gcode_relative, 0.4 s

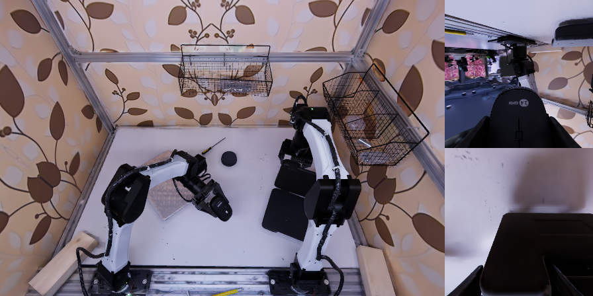R 356 -304 206, 2 0 -100, -37 -93 -1, 66. L 211 -35 144, -60 -76 -26, 78 -63 2, 58. Camera -127 -54 893, 63 1 -77, 0 -100 -1

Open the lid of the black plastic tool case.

T1 G91 G1 X0.5 Y2.2 Z2.0 A0.2 B-0.7 C0.0 S82.5
T2 G91 G1 X0.0 Y0.0 Z0.0 A0.0 B0.0 C0.0 S16.4
